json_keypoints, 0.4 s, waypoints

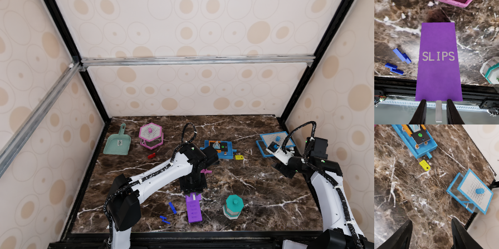R 329 -337 197, 60 23 -77, 70 -62 36, 51. L 203 26 148, -11 -2 -99, 15 -99 0, 24. Camera -109 38 907, 67 2 -74, 2 -100 -1
{"right": {"points": [256.9, -364.5, 289.2, 304.1, -314.3, 184.7, 353.8, -358.8, 210.1]}, "left": {"points": [216.3, 28.3, 267.3, 206.5, 4.4, 148.0, 200.1, 47.6, 147.9]}}

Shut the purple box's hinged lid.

{"right": {"points": [257.0, -364.3, 289.2, 304.0, -314.1, 184.5, 353.9, -359.0, 210.0]}, "left": {"points": [203.3, 22.4, 266.2, 193.4, -1.3, 147.0, 187.0, 42.1, 147.0]}}
